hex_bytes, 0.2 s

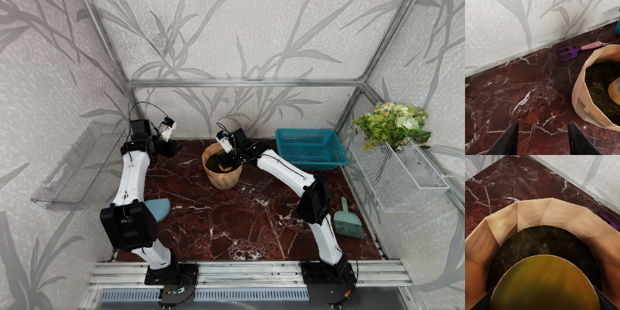R -39 680 565, -49 71 51, 73 0 69, 76. L -255 607 573, 35 62 70, 90 -1 -44, 47. Camera 882, -1 76 64, 100 1 0

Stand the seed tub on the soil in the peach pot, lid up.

8017FB8008008008004F780080080080080080080F
